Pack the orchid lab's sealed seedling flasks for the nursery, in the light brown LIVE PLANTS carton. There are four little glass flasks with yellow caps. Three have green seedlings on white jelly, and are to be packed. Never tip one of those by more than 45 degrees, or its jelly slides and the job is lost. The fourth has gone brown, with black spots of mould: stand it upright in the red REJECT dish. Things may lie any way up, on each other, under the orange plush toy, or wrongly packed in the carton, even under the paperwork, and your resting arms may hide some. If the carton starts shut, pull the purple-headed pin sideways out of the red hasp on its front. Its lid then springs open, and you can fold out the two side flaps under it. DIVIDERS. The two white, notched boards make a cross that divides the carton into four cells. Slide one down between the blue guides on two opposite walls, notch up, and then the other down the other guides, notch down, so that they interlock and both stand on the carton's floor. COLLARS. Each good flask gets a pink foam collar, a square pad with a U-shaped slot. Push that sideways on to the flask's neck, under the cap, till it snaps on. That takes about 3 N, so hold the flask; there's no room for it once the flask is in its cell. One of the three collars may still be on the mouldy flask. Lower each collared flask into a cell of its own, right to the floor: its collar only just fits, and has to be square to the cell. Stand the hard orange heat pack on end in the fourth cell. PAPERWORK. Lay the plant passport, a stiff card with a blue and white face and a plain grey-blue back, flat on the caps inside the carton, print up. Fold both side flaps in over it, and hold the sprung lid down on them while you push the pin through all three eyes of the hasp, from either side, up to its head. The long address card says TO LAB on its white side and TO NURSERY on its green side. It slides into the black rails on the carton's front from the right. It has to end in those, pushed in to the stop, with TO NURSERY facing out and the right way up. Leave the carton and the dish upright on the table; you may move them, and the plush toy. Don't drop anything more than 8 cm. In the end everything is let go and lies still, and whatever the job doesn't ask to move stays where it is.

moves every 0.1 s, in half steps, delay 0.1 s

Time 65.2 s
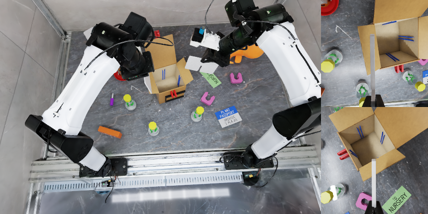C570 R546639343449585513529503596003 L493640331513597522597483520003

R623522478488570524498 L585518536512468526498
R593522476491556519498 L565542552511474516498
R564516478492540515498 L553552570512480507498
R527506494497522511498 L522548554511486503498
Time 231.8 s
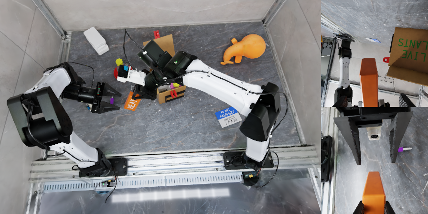C570 R478652316435575487509524597023 L459665317591542495497518598057

R580386548497570468490 L499496482491504498500
R588404554496576464490 L499498484489502499500
R603448562492590457490 L499500484489502499500
R614494572488600449490 L500500485489502499500
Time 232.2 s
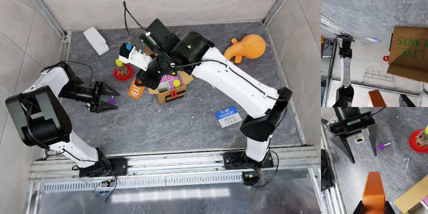C570 R487628324443581512546520586023 L459665316591542494499518598057

R614544578485604446490 L500500485491502498500
R610568579485604446490 L501498487491500498500
R600580567488596449490 L501496489491500498500
R590574560493586454490 L503496489491500496500
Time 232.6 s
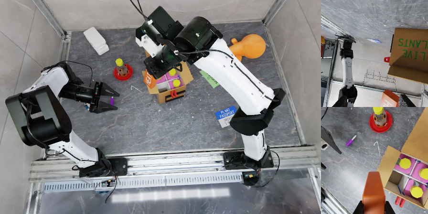C570 R496633332466591524579513559023 L459665316590543493499518598057

R569568547496566466490 L503494489491500496500
R551558540501548475490 L504494491491500496500
R538544531504532484490 L504494491491500496500
R526528526508520491490 L504492491491500496500
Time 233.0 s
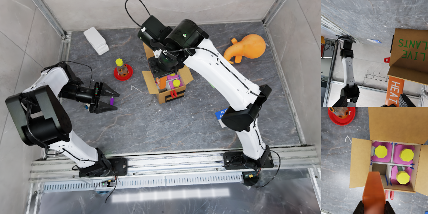C570 R502646336488596525593502537023 L459666316590542493499519598057

R519506524510512497490 L504492491491500496500
R517484522513510501490 L504492491493500498500
R519476517513508501490 L504492491493500498500
R521478517510508499490 L504492491493500498500
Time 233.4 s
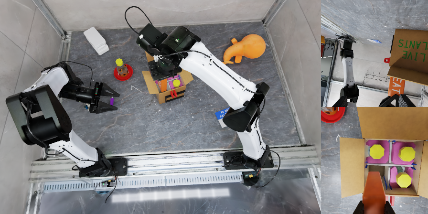C570 R502649337488596526594502535023 L459666315590542493499519598057

R523478514510506497490 L504490491493500498500
R523478514510506497490 L504490491493500498500
R523478514510506497490 L504490491493500498500
R523478514510506497490 L504490491493500498500
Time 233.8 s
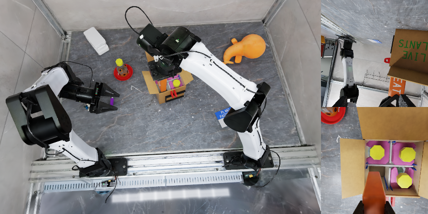C570 R502648337488596527594502535023 L459666315590542493499519598057

R522480512508506498490 L504490491493500498500
R517486510506504498490 L504490491493500498500
R509496504 L504490491493500498500
R504504499 L504490491493500498500
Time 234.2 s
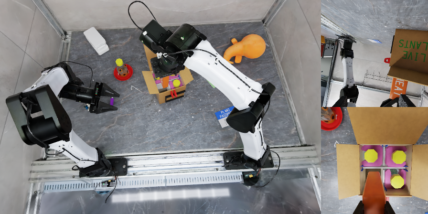C570 R505645339489594531595501532023 L459666315590542493499519598057

R499506498 L504490491493500498500
R498504499 L504490491493500498500
R498502499 L504490491493500498500
R498502499 L504490491493500498500
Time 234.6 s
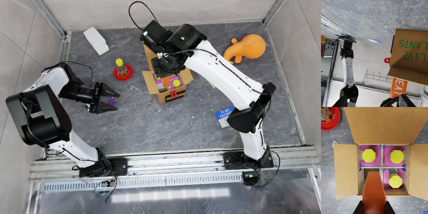C570 R505646339489595531595500532023 L459666315590542493499519598057

L504490491493500498500
R498502499 L504490491493500498500
R498502499 L504492491493500498500
L502492493493500498500
L502492493493500498500
R498502499 L502492493493500498500
L502492493493500498500
L502492493493500498500
L502492493493500498500
L502492493493500498500
L502492493493500498500
R498506501 L502492493493500498500
R498512501 L502492493493500498500
R493522498499500498490 L502492493493500498500
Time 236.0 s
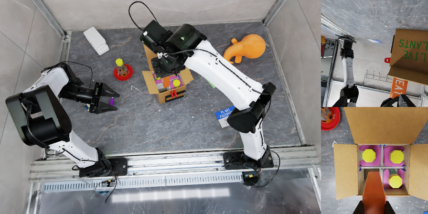C570 R505647339490595530595500532023 L459666315590542493499519598057

R492528494 L502492493493500498500
R488522489 L502492493493500498500
R484520482 L502492493493500498500
R482512480505500505490 L502492493493500498500
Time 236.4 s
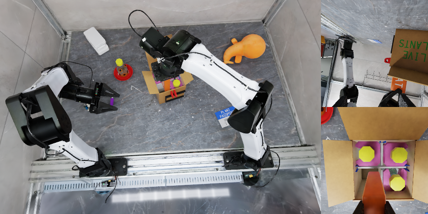C570 R505655337493596527595498532023 L459666315590542493499519598057

R482506482506500507490 L502492493493500498500
R490514493506502507490 L502492493493500498500
R495524497505502505490 L504492493493500498500
R496540501 L504492493493500496500
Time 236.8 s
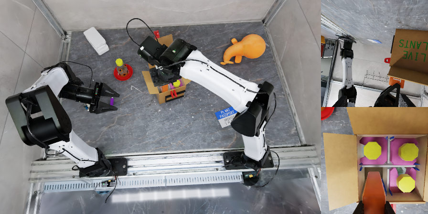C570 R504659336492595529595499532023 L459666315590542493499519598057

R497550505 L504492491493500496500
R497556505 L504492491493500496500
R498556507 L504492491493500496500
R496546507 L504492491493500496500
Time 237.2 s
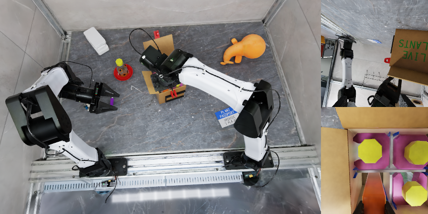C570 R504671336493595529595497532023 L459666315590542493499519598057

R495536505 L504492491493500496500
R493520504 L504492491493500496500
R493512504 L504492491493500496500
R495500504 L504492491493500496500
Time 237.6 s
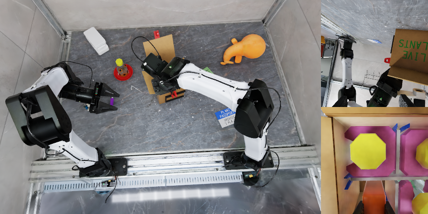C570 R504676336492595530595498532023 L459666315590542493499519598057

R495498504 L504492491493500496500
R498498501 L504492491491498496500
L504492491491498496500
L504492491491498496500
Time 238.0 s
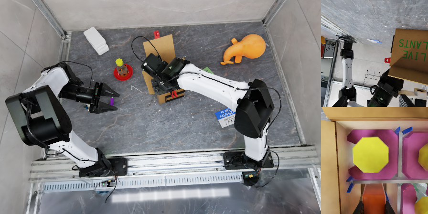C570 R503676337491595531595499532023 L459666315590542493499518598057

L504492491491498496500
L504492491491498496500
L504492491491498496500
L504492491491500496500
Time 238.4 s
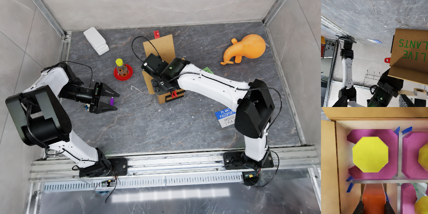C570 R503676337491595531595499532023 L459666315590542493499518598057

L504492491491500496500
L504492491491500496500
L504492491491500496500
L504492491491500496500
R500498500500500500514 L504492491491500496500
R500498500500500500510 L504492491491500498500
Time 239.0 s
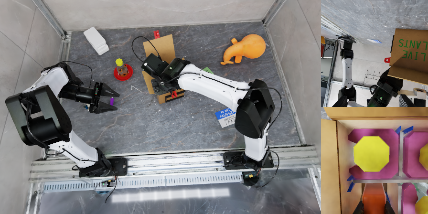C570 R503676336490595530595499532028 L459666315590542493499518598057

R500498500500500500508 L504492491491500498500
R500500500 L504492491491500498500
L504494491493500498500
L504494491493500498500
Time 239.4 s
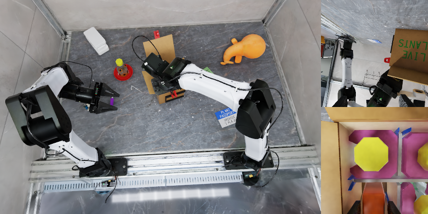C570 R503675336490595531595500532033 L459666315590542493499519598057

R503486497499500496500 L504492491493500498500
R507468496 L504492491493500498500
R511442495497504497500 L504492491493500498500
R511424495498506499500 L504494491493500498500
R528432490498516499540 L504492491493500498500
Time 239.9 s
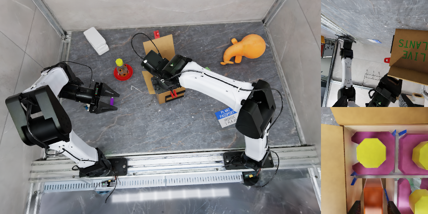C570 R503669337490595531595500532033 L459666315590542493499520598057

R548452484497526497540 L504492493493500498500
R573472473494540493540 L502492493495500497500
R587484471494550493523 L502492493
R607488465493562491514 L502492493
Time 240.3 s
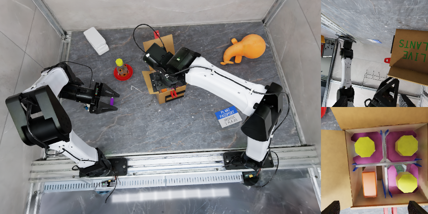C570 R511661333493595530599502517092 L459666315590542493499520598057

R614484463494568493500 L504492493
R624474461495576495500 L502492493
R631470456496582495500 L502492493
R634476453497586497500 L502492493495500497500
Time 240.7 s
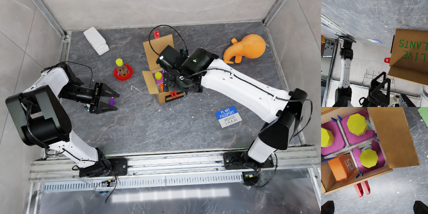C570 R527655327502596529598504483093 L459666315590542493499520598057

R636488453497588497500 L502492493493500498500
R626526460498586499500 L502492493493500498500
R614558470501584502500 L502492493493500498500
R608594469499580502500 L502492493493500498500
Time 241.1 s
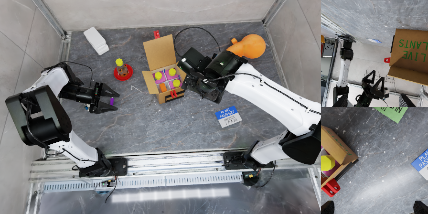C570 R546659320510597524584504446093 L459666315590542493498520598057

R601608473499578504500 L502492493493500498500
R599612474501578504500 L502492493493500498500
R596612473500576506500 L502492493493500498500
R594608471501570504500 L502492493493500498500
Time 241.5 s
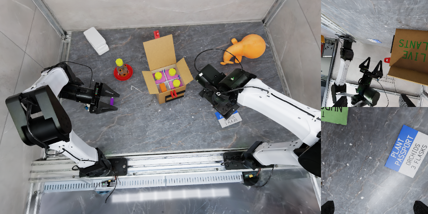C570 R562675314517597517562503421093 L459666315590542493498520598057

R594604473501564502500 L502492493493500498500
R569590478499546498500 L502492493493500498500
R549580484497532497500 L502494493493500498500
R521552494497516497500 L502494493493500498500
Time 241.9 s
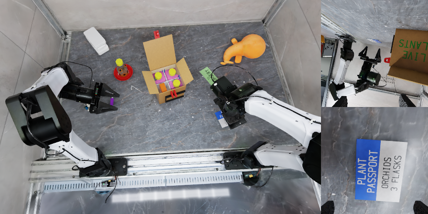C570 R576690309521597511538502408093 L459666315590542493498520598057

R512536497497510497500 L502492493493500498500
R507522496497506497500 L502492493493500498500
R510518491495506495500 L504492493495500497500
R513514488492506494500 L504492493495500497500
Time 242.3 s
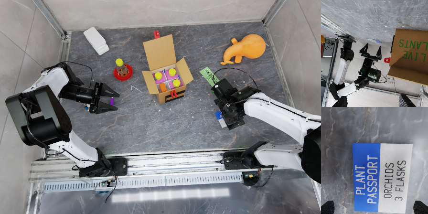C570 R575692311519597513537505407093 L459666315590542493498520598057

R513514486491506492500 L502494491493500498500
R515514485491504492500 L502492491493500498500
R514514484491504492500 L504494491493500498500
R513512486491504492500 L504494491493500498500
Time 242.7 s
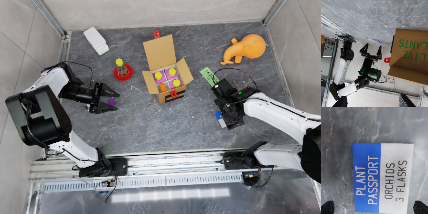C570 R576693310520597511536503407093 L459666315590542493498520598057

R511506488494502493500 L502492491493500498500
R509502493496502495500 L502494491493500498500
R507498496 L502494491493500498500
R505498496 L504494491493500498500
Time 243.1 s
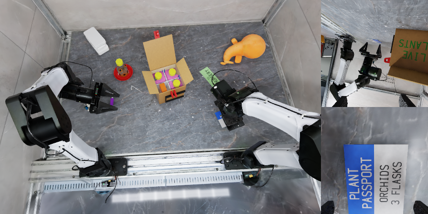C570 R577694309522597509534501406093 L459666315590542493498520598057

R504498499 L504494491493500498500
L502494493493500498500
L502494493493502498500
L502494493495502497500
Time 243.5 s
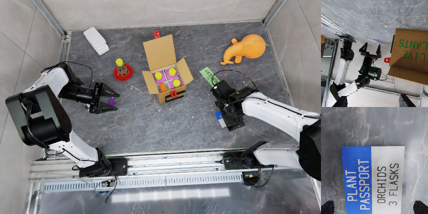C570 R577694309523597509534500406093 L459666315590542493498520598057

L502492493493500498500
L504492493493500498500
R498504501 L504492493493500498500
R498508501 L502492491493500498500
R499518502 L502494491493500498500
R499528502 L504492493493500498500
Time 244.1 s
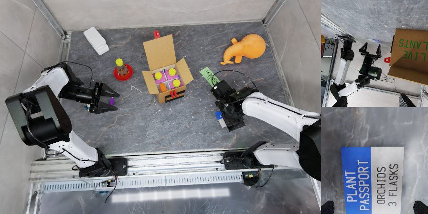C570 R577695309523597508534500406093 L459666315590542493499519598057

R497532505 L504492493493500498500
R496530507 L502494491493500498500
R494522510 L502492491493500498500
R495516512 L504492493493500498500
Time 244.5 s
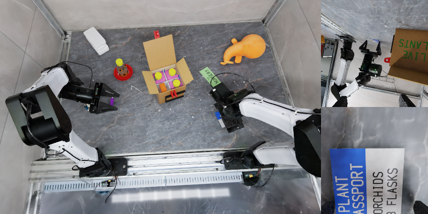C570 R578699308524597507534498406093 L459666315590542493499519598057

R494510510 L504492493493500498500
R496506509 L502492493493500498500
R498506507 L502492493493500498500
R497506505 L502494493493500498500
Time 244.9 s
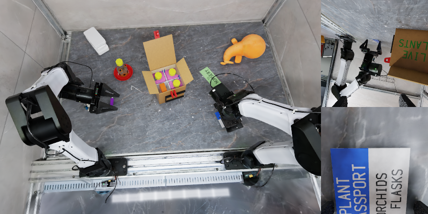C570 R578700308523597508534500406093 L459666315590542493499519598057

R497504505 L502494491493500498500
R497504505 L502492493493500498500
R497504505 L502492493493500498500
R497504505 L502492493493500498500
R499504504 L504494491493500498500
R499504502 L504494491493500498500
R499504502 L504494491493500498500
R499504502 L504494491493500498500
R499504502 L504494491493500498500
R499504502 L504494491493500498500
R499504502 L504494491493500498500
R499504502501500502460 L504494491493500498500
R499504502501500502460 L504494491493500498500
R498504501501500502460 L502494491493500498500
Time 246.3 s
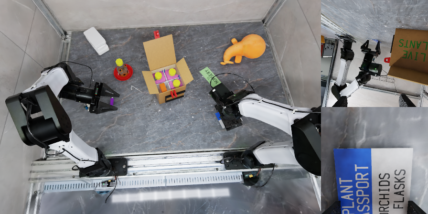C570 R578700309523597509534500406077 L459666315590542493499519598057

R496502501501500502460 L502494491493500498500
R497502503501500502460 L504494491493500498500
R496502501 L502494491493500498500
R497504503 L502494491493500498500
R497504503 L502494491493500498500
R497502503 L504494491493500498500
R497502503 L504494491493500498500
R496504501 L502494493493500498500
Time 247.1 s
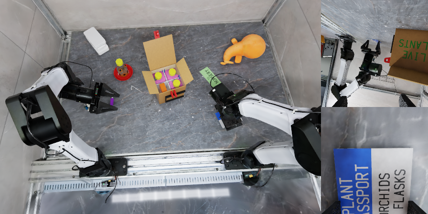C570 R578700309523597509534500406077 L459666315590542493499520598057

R497504503 L502492493
R497502503 L502492493
R497502503 L502492493
R497502503 L502492493
R497504503 L502492493
R497504503 L502492493
R497504503 L502492493
R496482501 L502492493
R498462501 L502492493
R491430496496492501490 L502492493
R486398494496484499490 L502492493495500497500
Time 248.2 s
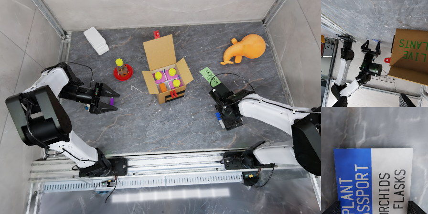C570 R578697309524597508534499406077 L459666315590542493499520598057

R468372503496470499490 L502492493495500497500
R459364501493460498490 L502492493495500497500
R453364503490452494490 L502494493495500497500
R453368503487448491490 L502494493493500498500
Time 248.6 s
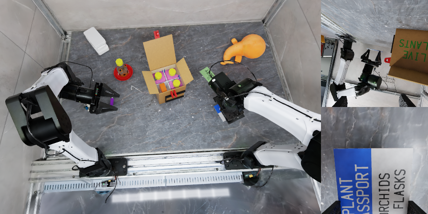C570 R568675315519597515550504414077 L459666315590542493499520598057

R448368507489446491490 L502494493493500498500
R443372512491444490490 L502494493493500498500
R432390517491438492490 L502494493493500498500
R423410522493430491490 L502494493495500497500
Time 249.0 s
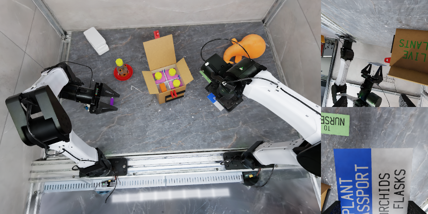C570 R556656321515597520572504430077 L459666315590542493499520598057

R403444532496420493490 L502494493493500498500
R383468544499412496490 L502494493493500498500
R376482548501410498490 L502494493493500498500
R371486549502408501490 L502494493493502498500
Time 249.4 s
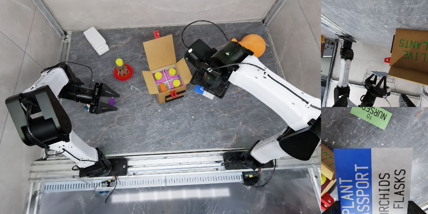C570 R539653330510597524593500463077 L459666315590542493498520598057

R372492547501410504490 L502494493493502498500
R373494544502414506490 L502492493493500498500
R383502542502420506490 L502492493493500498500
R390506538502426506490 L502494493493500498500
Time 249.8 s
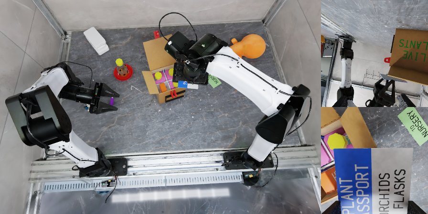C570 R524655337502597526600499496077 L459666315590542493498520598057

R402510534502434506490 L502494493493500498500
R407510533502440508490 L502494493493500498500
R428518518502456508490 L502494493493500498500
R448524507502468506490 L504494493493500498500
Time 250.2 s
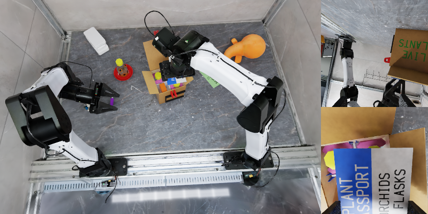C570 R514661344496597525597498522077 L459665315590542493498519598057

R465518495500480506490 L504494493493500498500
R474516489497486505490 L504494493493500498500
R476508488498490507490 L504494493493500498500
R476500488498492507490 L504494493493500498500
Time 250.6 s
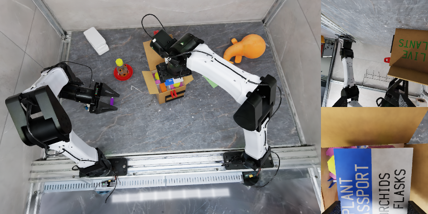C570 R513664344496597525596497527077 L459665315590542493498519598057

R476496488498492507490 L504494493493500498500
R476494488498492507490 L504494493493500498500
R478494488498492507490 L504494493493500498500
R478494488498492507490 L504494493493500498500
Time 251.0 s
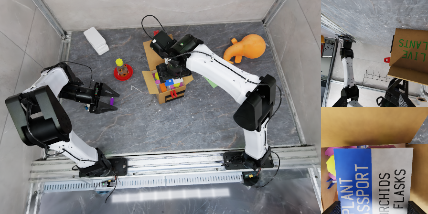C570 R512665344495597524596498529077 L459665315590542493498520598057

R480494489500494506490 L502494493493500498500
R486494494499496504490 L502494493495500497500
R491494498 L502494493495500497500
R499494502 L502494493495502497500
